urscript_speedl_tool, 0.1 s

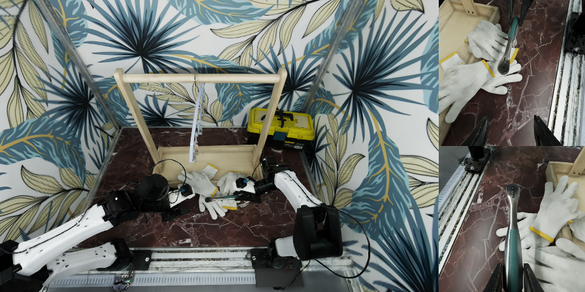R 85 744 319, -81 58 -9, -12 -2 99, 21. L -118 687 259, 65 72 24, 32 3 -95, 49. Camera 888, 1 78 62, 100 -2 0

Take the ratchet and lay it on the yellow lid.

speedl(in_tool([-0.033, 0.019, -0.106, -0.37, 0.00, 0.24]), a=5) # right
rq_move(255) # right
speedl(in_tool([0.056, -0.019, -0.051, 0.18, 0.11, -0.12]), a=5) # left
rq_move(115) # left
